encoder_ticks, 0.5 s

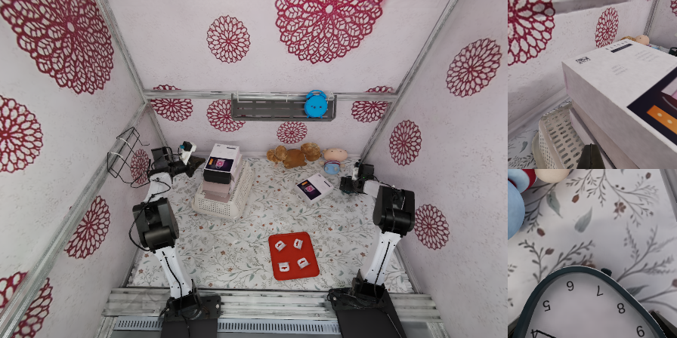R joints -18 125 80 -10 -1 -1, 507 -461 29, 58 -17 -80, -27 -96 1, 91. L joints 15 121 99 -16 63 33, 542 290 232, 56 -78 -27, -81 -59 2, 0. Camera -119 87 937, 65 -3 -76, -5 -100 0
1843,3465,2957,1933,2036,2037,91,2214,3427,3173,1869,2766,2425,0

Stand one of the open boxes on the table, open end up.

1872,3338,2914,1905,2020,1970,92,2214,3427,3173,1869,2766,2425,0
